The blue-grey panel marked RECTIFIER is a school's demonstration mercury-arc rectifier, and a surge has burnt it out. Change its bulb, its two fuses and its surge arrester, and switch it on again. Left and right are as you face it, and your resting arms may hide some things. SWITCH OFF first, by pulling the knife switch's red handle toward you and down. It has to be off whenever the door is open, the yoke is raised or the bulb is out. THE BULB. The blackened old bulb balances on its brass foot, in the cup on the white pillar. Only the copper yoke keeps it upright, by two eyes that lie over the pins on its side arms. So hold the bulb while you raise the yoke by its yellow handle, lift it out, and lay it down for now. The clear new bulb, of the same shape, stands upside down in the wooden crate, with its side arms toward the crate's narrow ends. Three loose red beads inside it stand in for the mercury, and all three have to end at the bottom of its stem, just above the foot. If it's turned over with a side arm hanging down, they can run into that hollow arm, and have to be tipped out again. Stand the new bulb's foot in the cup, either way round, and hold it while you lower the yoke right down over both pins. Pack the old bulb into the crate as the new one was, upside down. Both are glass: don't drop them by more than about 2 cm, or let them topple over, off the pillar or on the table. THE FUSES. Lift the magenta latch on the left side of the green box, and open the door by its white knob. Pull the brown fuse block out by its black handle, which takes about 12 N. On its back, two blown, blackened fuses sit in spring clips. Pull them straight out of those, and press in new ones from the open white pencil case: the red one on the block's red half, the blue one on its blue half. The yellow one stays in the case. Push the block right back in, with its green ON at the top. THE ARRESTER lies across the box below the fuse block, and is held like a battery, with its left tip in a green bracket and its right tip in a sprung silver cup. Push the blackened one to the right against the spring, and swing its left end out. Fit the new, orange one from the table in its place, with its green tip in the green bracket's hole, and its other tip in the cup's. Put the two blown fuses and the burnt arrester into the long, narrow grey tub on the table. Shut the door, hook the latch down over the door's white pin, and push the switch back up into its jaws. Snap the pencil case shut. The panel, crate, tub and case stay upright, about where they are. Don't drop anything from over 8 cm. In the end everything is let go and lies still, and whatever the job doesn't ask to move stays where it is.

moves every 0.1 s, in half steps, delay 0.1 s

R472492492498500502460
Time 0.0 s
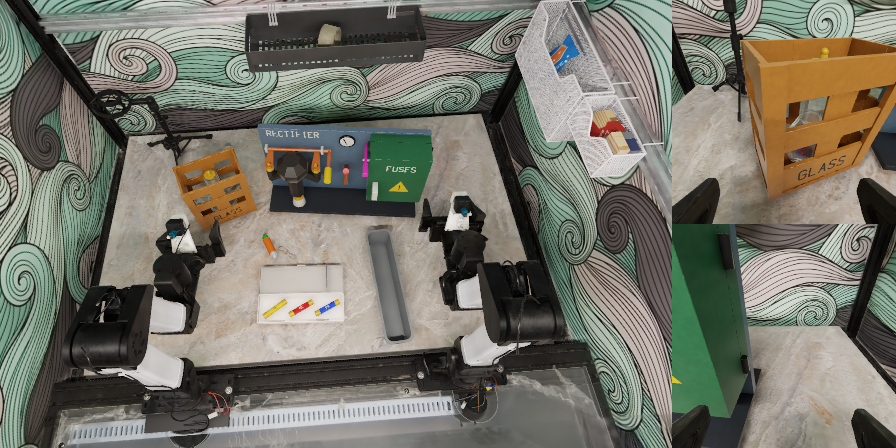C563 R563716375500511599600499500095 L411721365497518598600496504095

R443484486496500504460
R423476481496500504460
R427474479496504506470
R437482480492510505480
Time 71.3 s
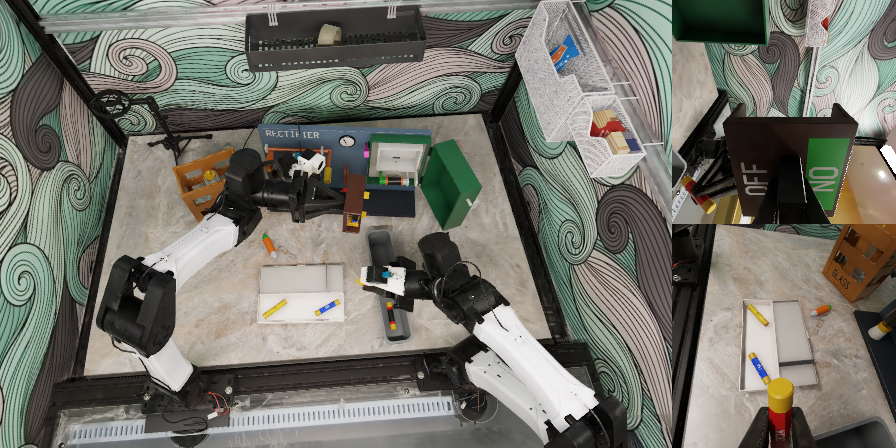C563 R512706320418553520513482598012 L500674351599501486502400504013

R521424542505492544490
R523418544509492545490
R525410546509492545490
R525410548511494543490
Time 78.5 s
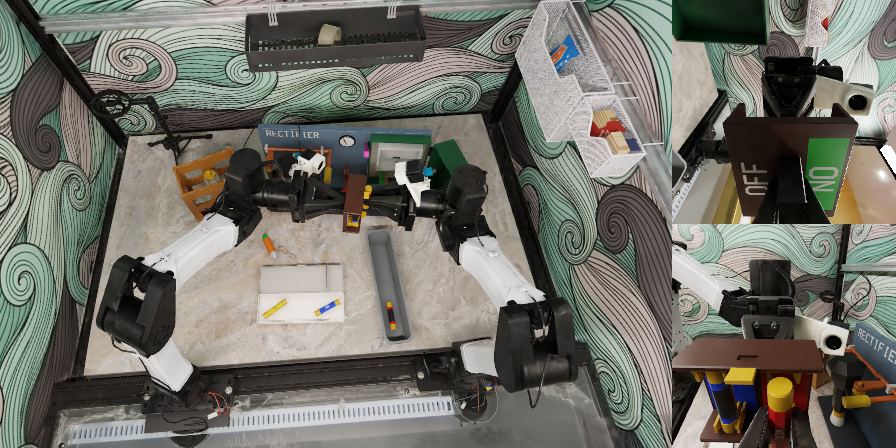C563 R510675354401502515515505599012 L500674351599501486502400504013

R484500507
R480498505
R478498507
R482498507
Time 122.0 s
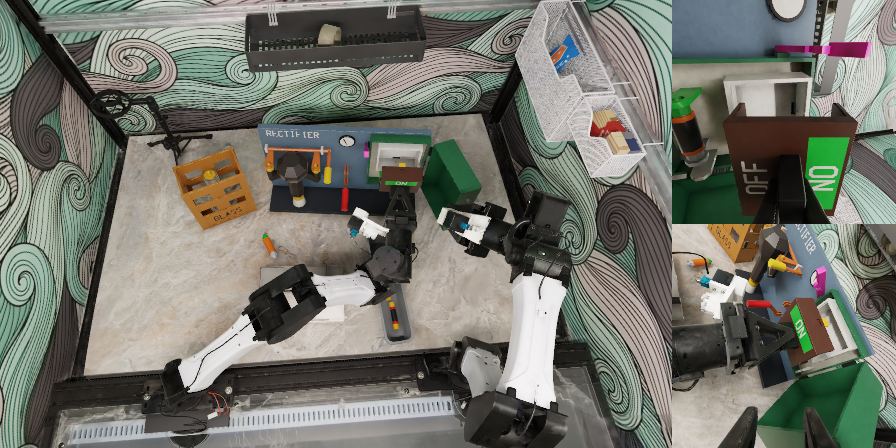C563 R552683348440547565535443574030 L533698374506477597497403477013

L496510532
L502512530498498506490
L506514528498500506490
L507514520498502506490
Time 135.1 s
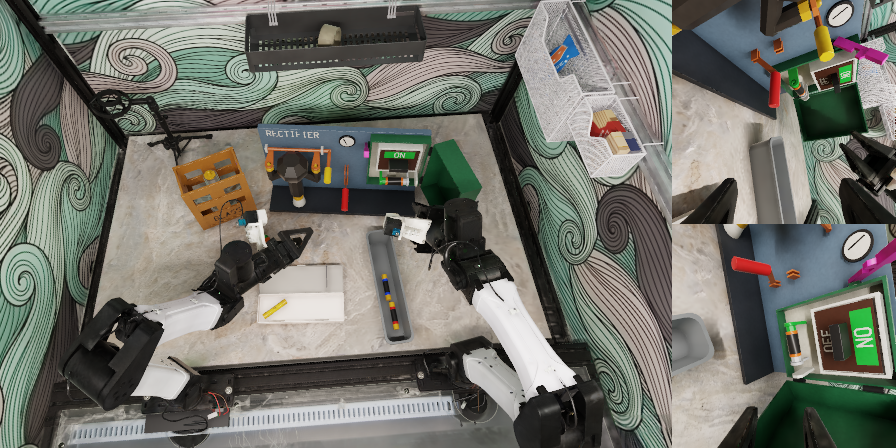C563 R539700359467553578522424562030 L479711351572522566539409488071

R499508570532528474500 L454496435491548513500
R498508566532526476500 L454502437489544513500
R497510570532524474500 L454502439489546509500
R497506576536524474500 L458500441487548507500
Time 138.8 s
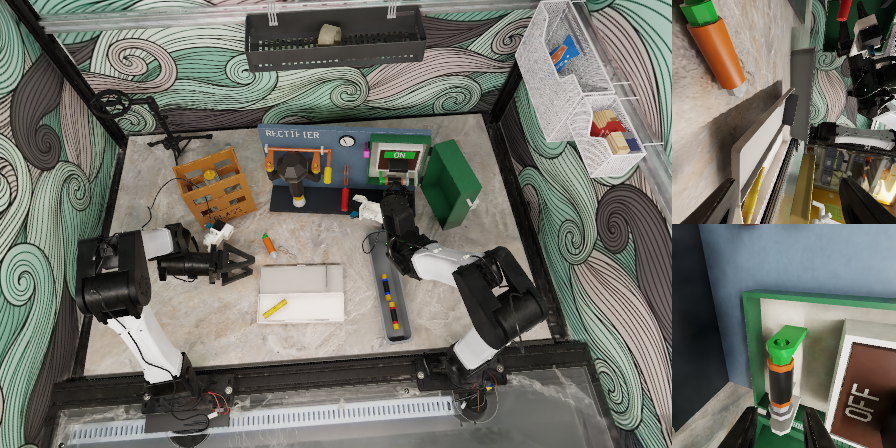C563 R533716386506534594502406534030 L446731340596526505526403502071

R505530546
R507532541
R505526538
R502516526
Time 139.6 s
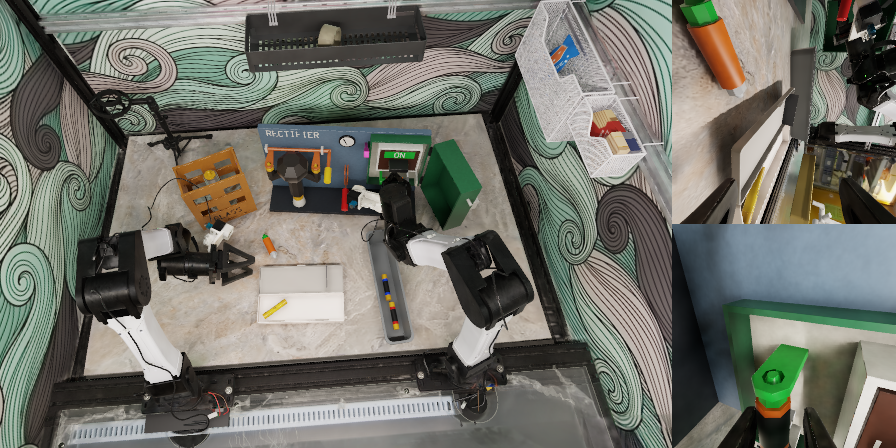C563 R533719393506535593503406535030 L446731340596526505526403502071

R503512508
R504510506502498498470
R504506504502500498470
R502500504502500500481
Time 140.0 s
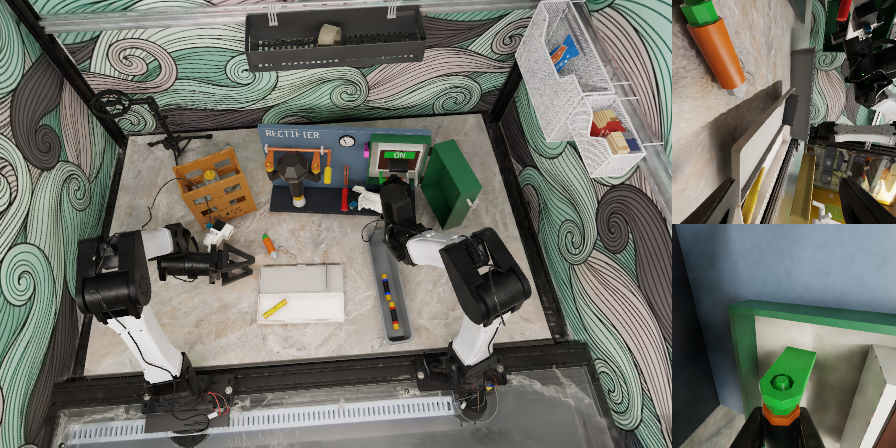C563 R533720394506535593502406535020 L446731340596526505526403502071

R502500502502500500481
R502500502502500500481
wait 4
R520500501
R540500501502504500490
R558500502502506500490
R576500501500510500490
R568502501500512500490
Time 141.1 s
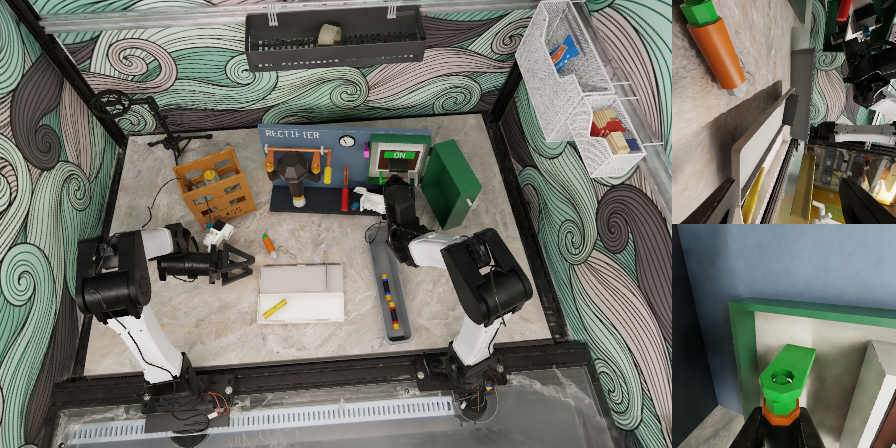C563 R535720394504534594501406534020 L446731340596526505526403502071

R554502502500510500490
R548502503500512498490
R548502503498514498490
R548502501498504498490
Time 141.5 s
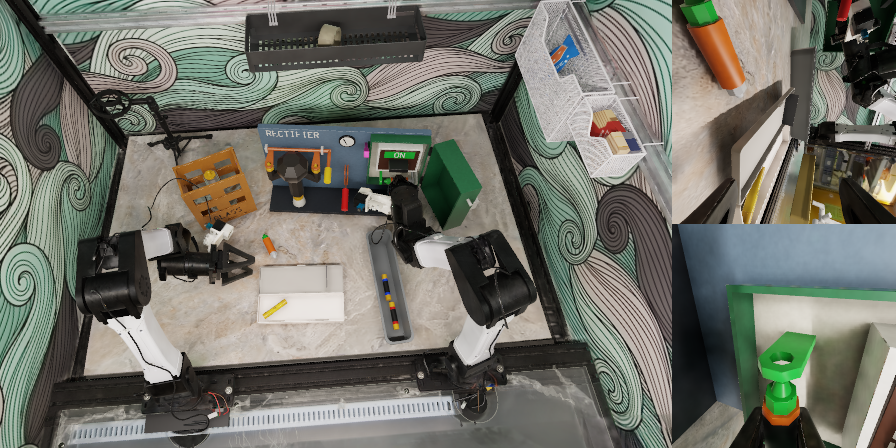C563 R536720393501534594502406534020 L446731340596526505526403502071

R546502497498494496490
R546502495498486496490
R545502493500482496490
R541502493500480494490
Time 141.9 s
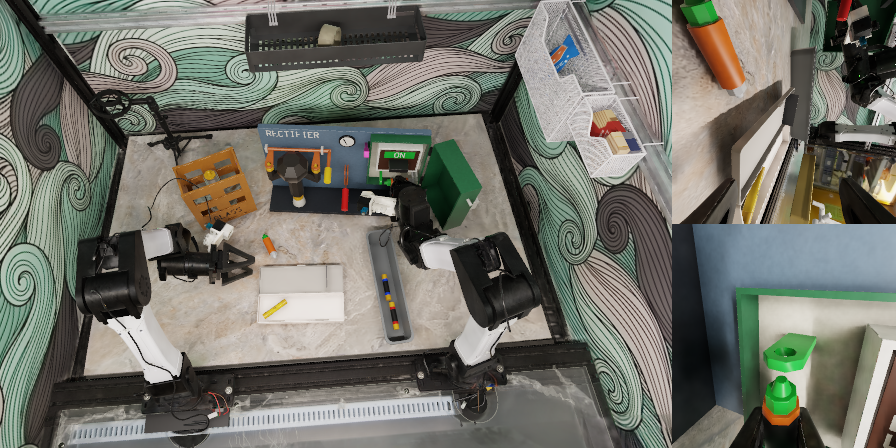C563 R536720393491534594499406534020 L446731340596526505526403501071

R535502490500478494490
R525502490499478492490
R513502489499476492490
R497502486498478494490
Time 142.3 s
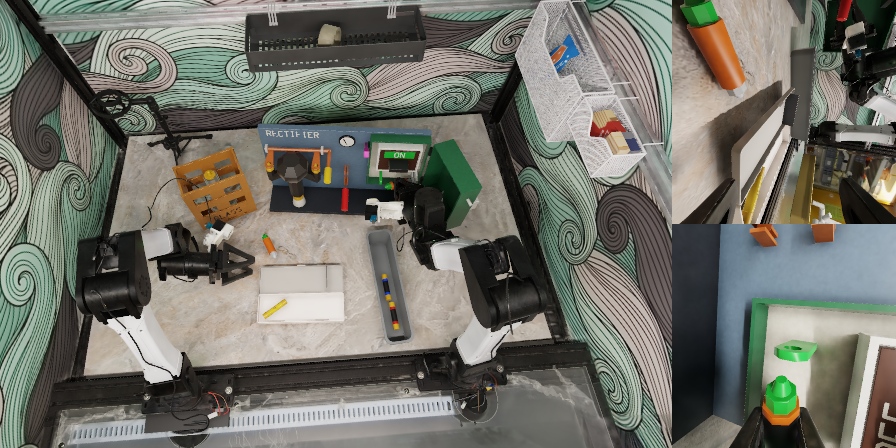C563 R535720391473533590493406533020 L446731340596526505526403501071

R489502485500482494490
R495502488498492494490
R491502485498498496490
R485504483
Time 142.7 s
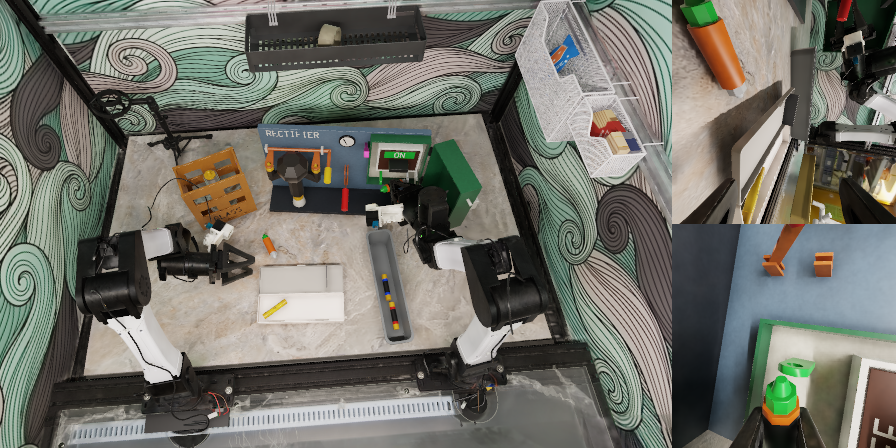C563 R532720390463533587488406531020 L446731340596526505526403501071

R485504483498500498490
R487504477
R492504473
R492502469496504500490
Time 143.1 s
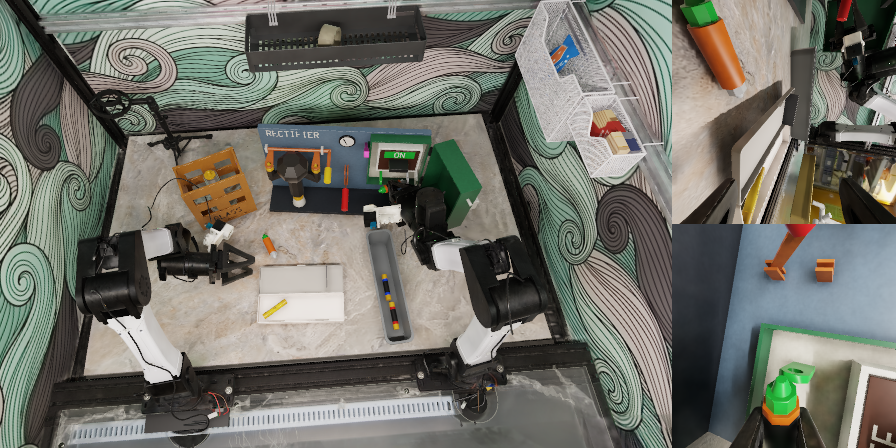C563 R531721389464534587487406531020 L446731340596526505526403501071

R492496469
R494492472
R496496470
R498500474498506502490
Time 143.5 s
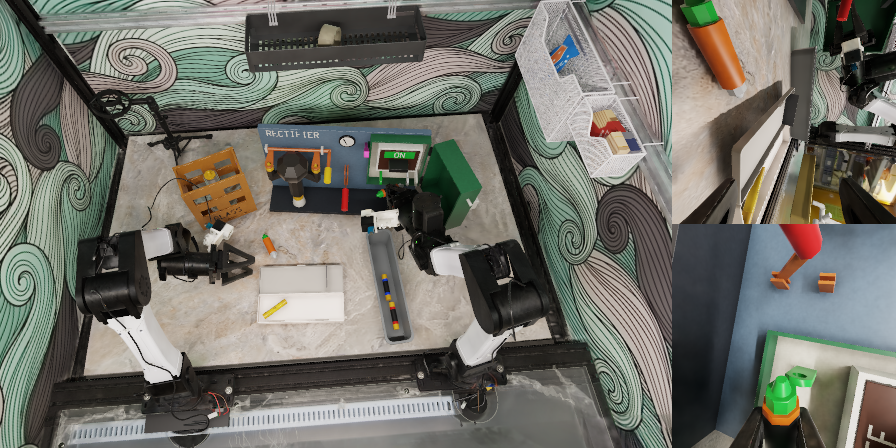C563 R530721387464534587486406531020 L446731340596526505526403501071

R499498478498506502490
R501496484
R501494488
R501494488
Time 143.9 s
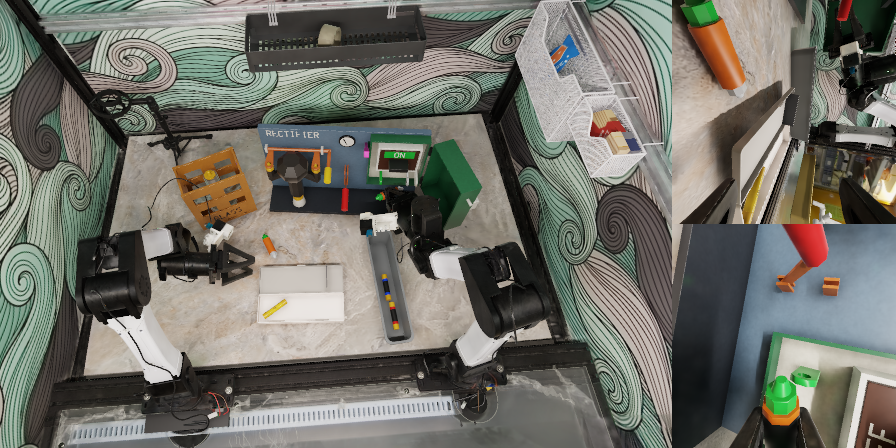C563 R529721385465534587485406531020 L446731340596526505526403501071

R499496488
R501496490
R500502494
R502506496
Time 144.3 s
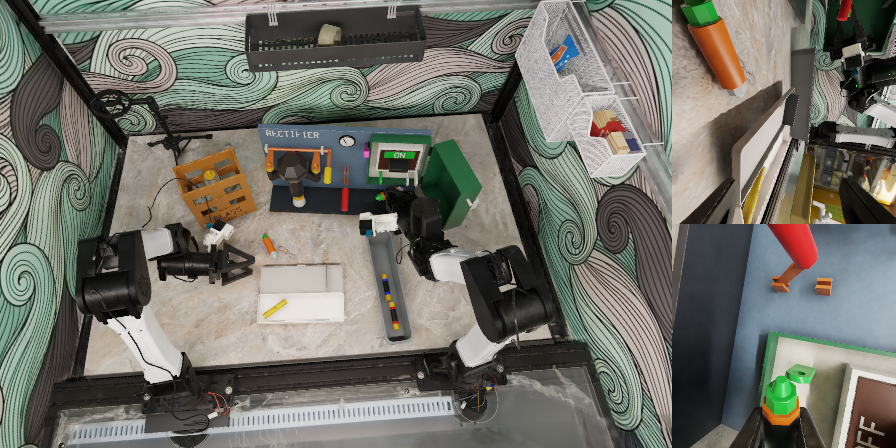C563 R529720384466533588487406531020 L446731340596526505526403501071

R500508496
R500506496
R500504498
hold
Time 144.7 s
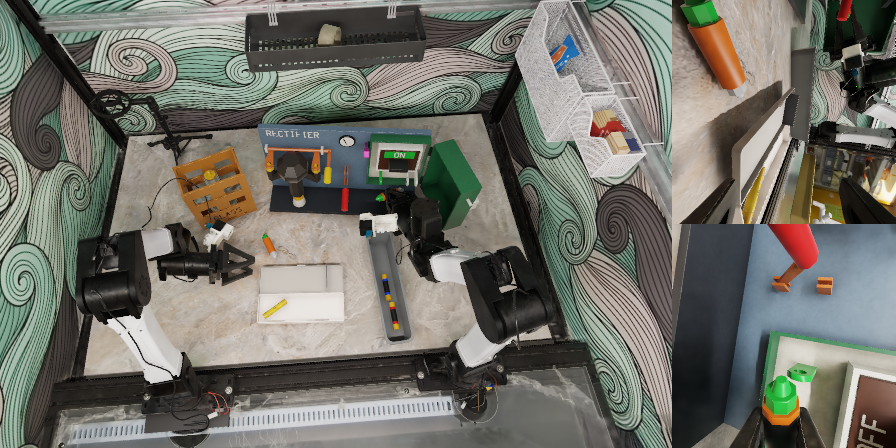C563 R529720384466534588488406531020 L446731340596526505526403501071

hold
hold
hold
hold
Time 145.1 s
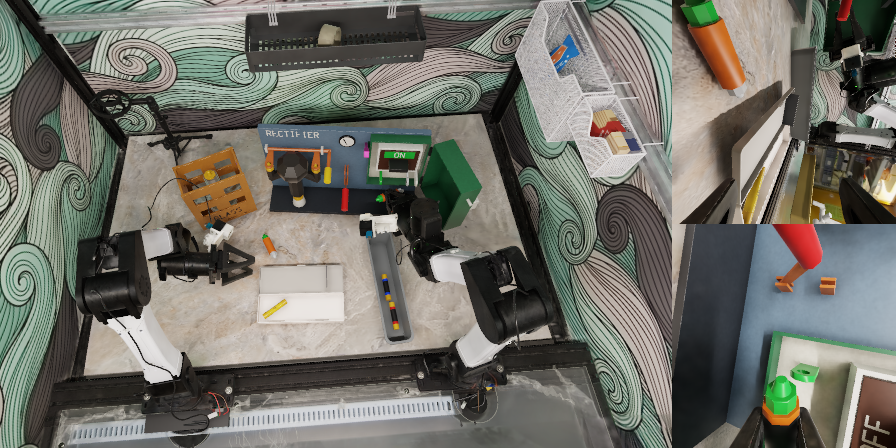C563 R529721383466535587487406532020 L446731340596526505526403501071

hold
R499498482492510505490
R499498462483522513490
R498498446475532518490
R504506440470540522490
R514520441464546522490
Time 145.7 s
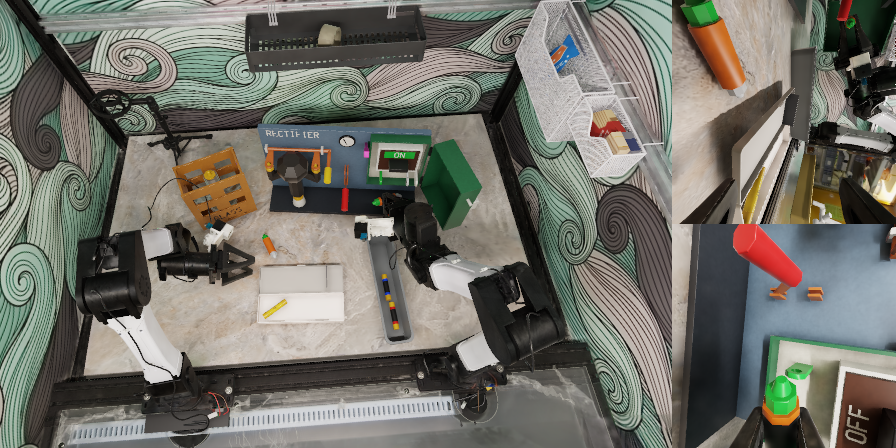C563 R527717378470537588496407537020 L446731340596526505526403501071

R520530439461548519490
R522532437459548519490
R522526437461550519490
R520514441463550520490
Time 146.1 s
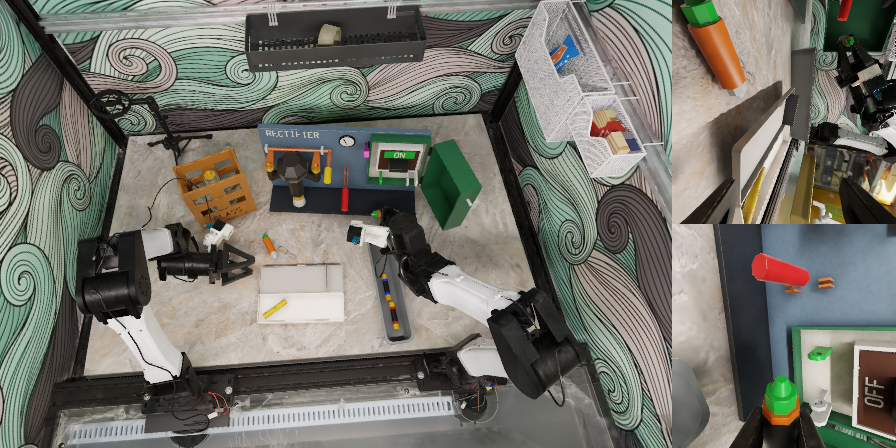C563 R526718367482549585513415551020 L446731340596526505526403501071

R518508443465550520490
R518508441465550520490
R520510437465550518490
R520512435465550518490
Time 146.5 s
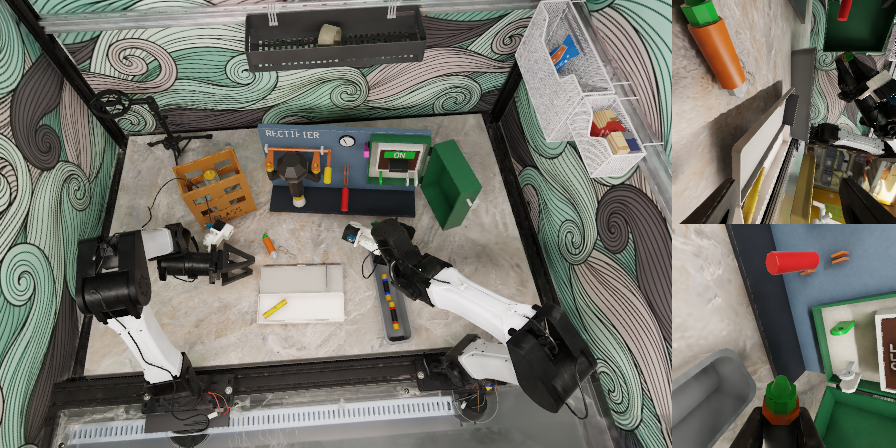C563 R526718358492561579533427560020 L446731340596526505526403501071

R520510433465550518490
R519508431465550518490
R519506431467550518490
R519506431467550516490
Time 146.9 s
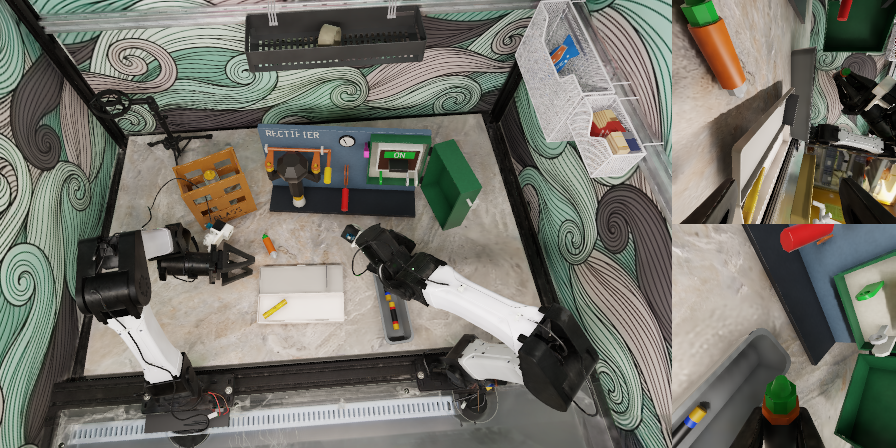C563 R525718348500573569552441562019 L446731340596526505526403501071

R519508429465550514490
R517510429465550514490
R515512427463548516490
R515516425461546515490
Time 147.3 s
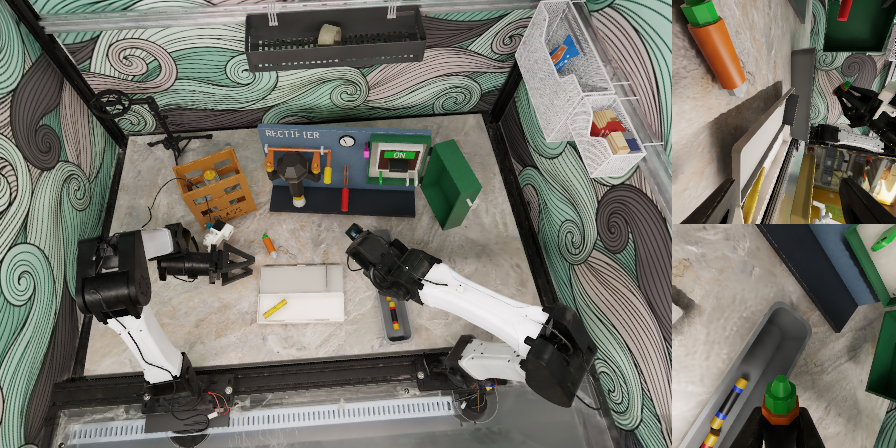C563 R526717339506582558571456555020 L446731340596526505526403501071

R513516423461546515490
R511520423459544513490
R511524423459542513490
R515530427457542513490
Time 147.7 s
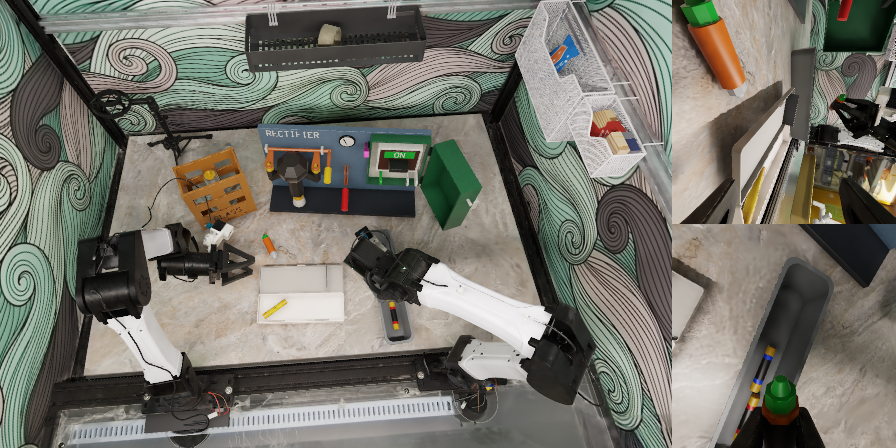C563 R526718329507590543585472545020 L446731340596526505526403501071

R517534427457542513490
R517536431459540513490
R518536435461536511490
R520532441465530508490
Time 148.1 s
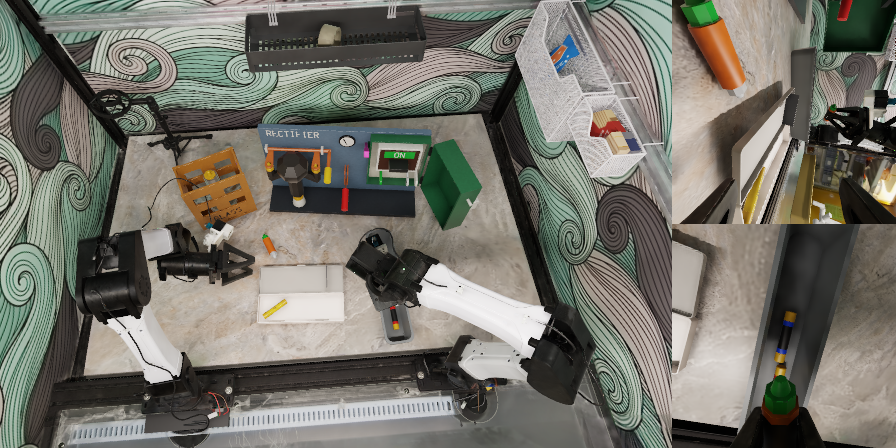C563 R527722320505597525594487532020 L446731340596526505526403501071

R515522457476520504490
R512518463478516503490
R514516467480514501490
R516516467480514501490
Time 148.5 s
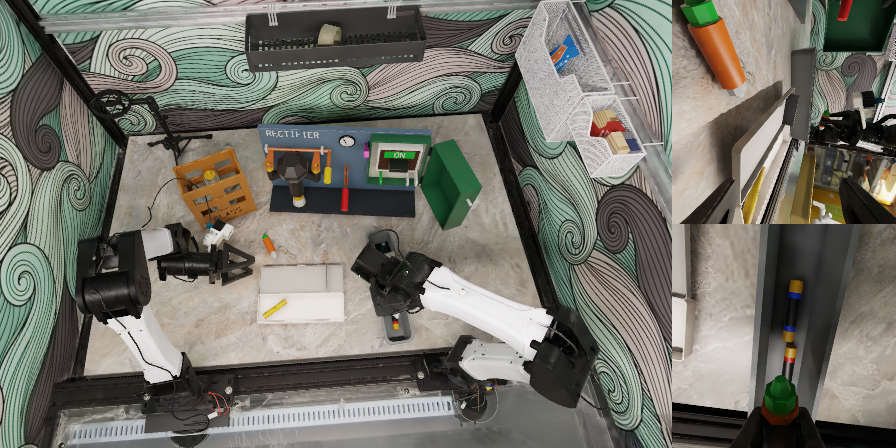C563 R527725314501599515597495523020 L446731340596526505526403501071

R516516469482514501490
R516516469482514499490
R516516471482512499490
R516516473482510499490
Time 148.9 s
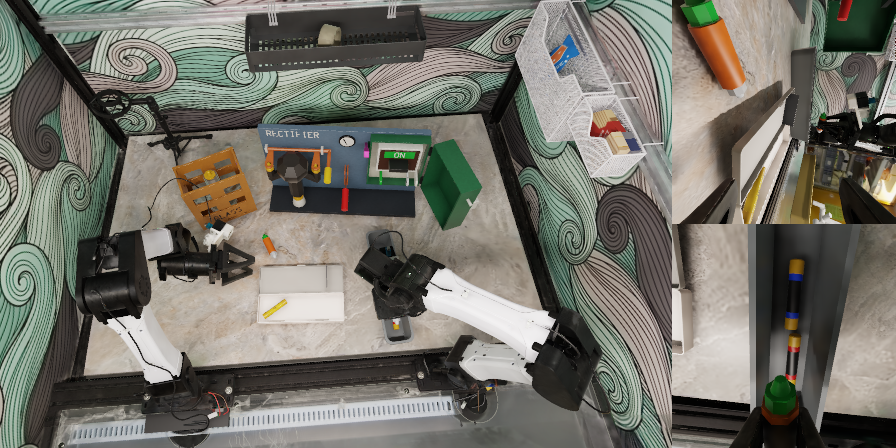C563 R528727311499599510598499517020 L446731340596526505526403501071

R515512479486508497490
R513508483488506497490
R511506487490504495490
R511506487492502495490
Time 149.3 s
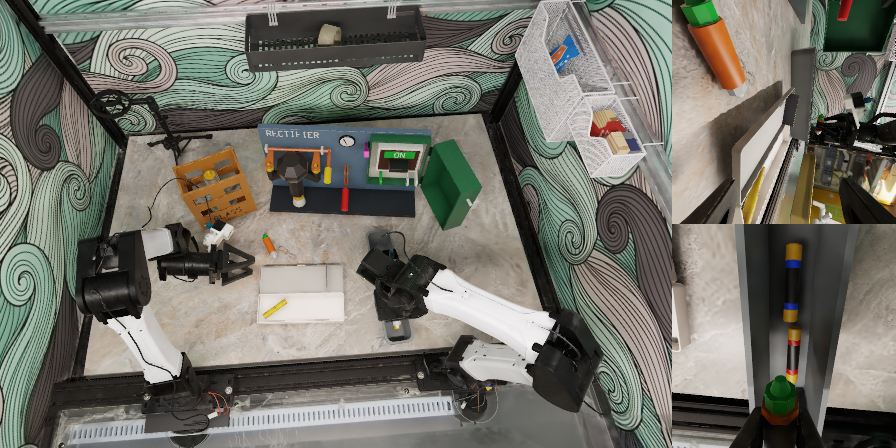C563 R528728310498600507599501514020 L446731340596526505526403501071

R513506489492502493490
R513506489492502493490
R511504491492500495490
R509504493494500496490
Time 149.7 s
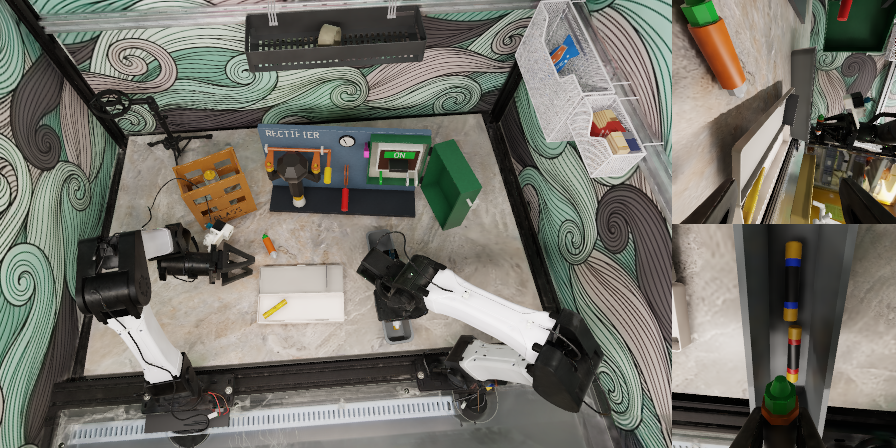C563 R528728310498600506599501513020 L446731340596526505526403501071

R508504495
R504504496
R502504498
hold
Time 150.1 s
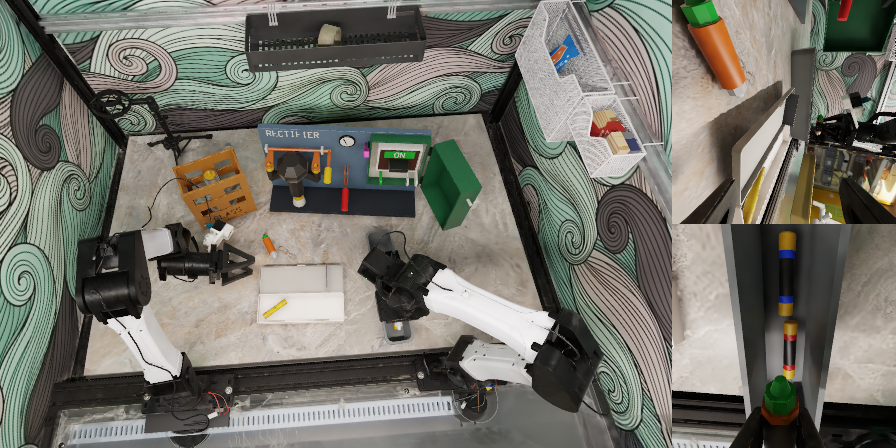C563 R529728309499600504599500513020 L446731340596526505526403501071

hold
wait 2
R500518504
R502536506
R499550510
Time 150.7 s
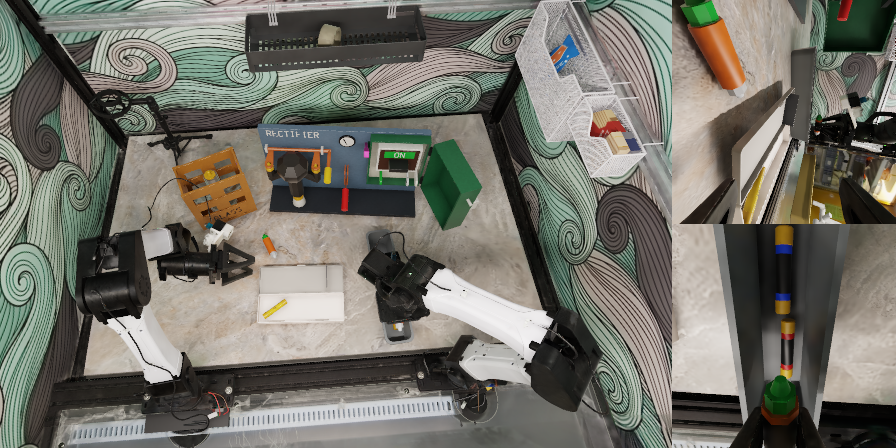C563 R530730308501600503599498513020 L446731340596526505526403501071

R493552516
R487552521506498506490
R484552523507498509490
R483532521507498509490
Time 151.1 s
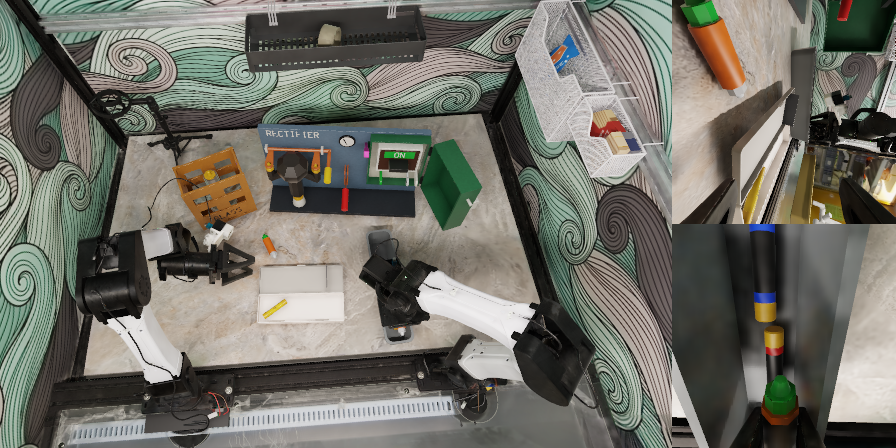C563 R532739308504600500599496513020 L446731340596526505526403501071

R483514519507498509490
R485500517506498506490
R489500513504498504490
R491500509504498504514
